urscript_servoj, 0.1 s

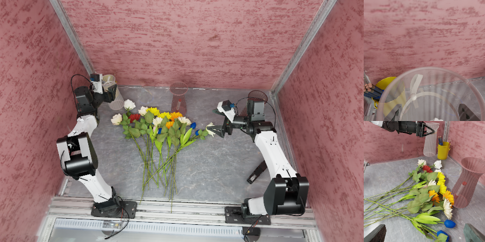R joints 4 83 68 -26 -63 -36, 342 -125 273, 27 91 -32, 96 -29 -1, 92. L joints 18 104 72 22 30 3, 542 391 247, 96 -22 -17, -22 -98 4, 66. Camera -131 -8 988, 54 2 -84, 5 -100 1
servoj([0.0769, 1.4488, 1.1952, -0.4467, -1.1007, -0.6325]) # right
rq_move(1) # right
servoj([0.3115, 1.8225, 1.2555, 0.3811, 0.5322, 0.0551]) # left
rq_move(74) # left

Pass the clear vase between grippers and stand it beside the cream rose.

servoj([0.0761, 1.4567, 1.2013, -0.4577, -1.1050, -0.6348]) # right
rq_move(0) # right
servoj([0.3479, 1.9526, 1.2941, 0.6029, 0.3969, 0.0259]) # left
rq_move(185) # left
